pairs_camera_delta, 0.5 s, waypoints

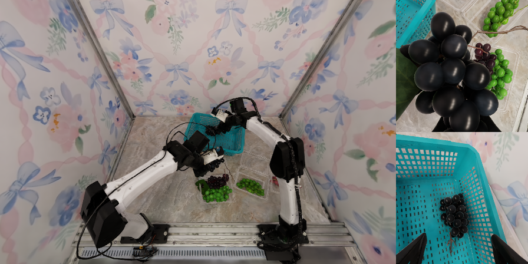R 133 -55 881, -47 6 88, 45 -84 30, 79. L 41 163 662, 46 41 78, 33 74 -59, 26. Camera 797, 0 -63 -78

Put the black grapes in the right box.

R: position x=-29 y=+26 z=+74 rotation rx=-1.0 ry=+1.1 rz=+0.5 grip=+1 | L: rotation rx=+0.0 ry=+0.1 rz=+0.0 grip=-10
